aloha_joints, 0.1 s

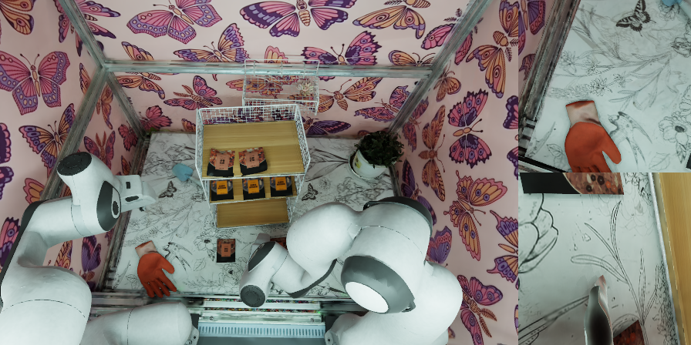R joints 17 18 38 -151 -96 139 107, 248 6 67, 57 -9 -82, 81 -12 57, 5. L joints 12 -39 7 -158 5 119 41, 312 411 318, 0 0 -100, 33 -94 0, 78. Camera 0 20 1133, 49 0 -87, 2 -100 1
[0.211, -0.680, 0.117, -2.754, 0.079, 2.075, 0.716, 1.00, 0.305, 0.309, 0.658, -2.639, -1.677, 2.426, 1.860, 0.06]

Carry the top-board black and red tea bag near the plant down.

[0.211, -0.680, 0.117, -2.754, 0.079, 2.075, 0.716, 1.00, 0.303, 0.297, 0.660, -2.645, -1.675, 2.430, 1.856, 0.00]
